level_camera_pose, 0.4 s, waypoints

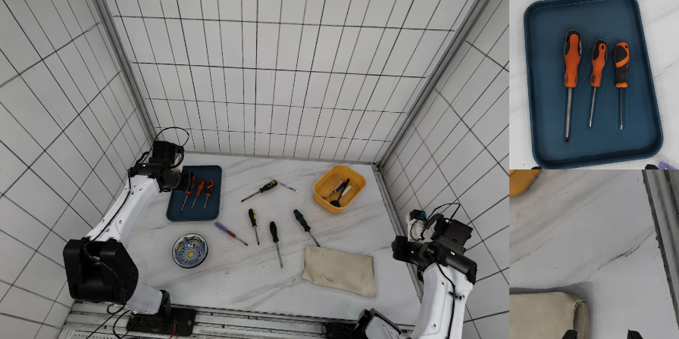R 461 682 298, 14 83 54, 97 1 -26, 30. L -251 651 519, 4 83 55, 100 0 -7, 59. Camera 857, 1 74 67, 100 -2 0
R615671325514583554597501474030 L437663380504583555600500493059

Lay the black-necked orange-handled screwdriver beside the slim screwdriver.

done
